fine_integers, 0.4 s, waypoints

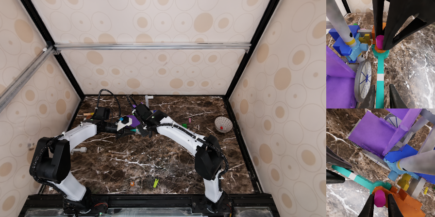R 342 26 172, 45 20 -87, 56 -82 10, 22. L 340 106 143, 12 -88 -46, -99 -11 -6, 21. Camera -109 -58 888, 64 -1 -77, 0 -100 1
34175,2617,17226,-28415,-9238,-7830,2171,33975,10563,14287,16396,-15294,10561,2134

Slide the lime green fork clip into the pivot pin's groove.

33148,1819,19584,-28310,-9064,-8019,2060,33451,12260,15302,16533,-15247,10436,2149
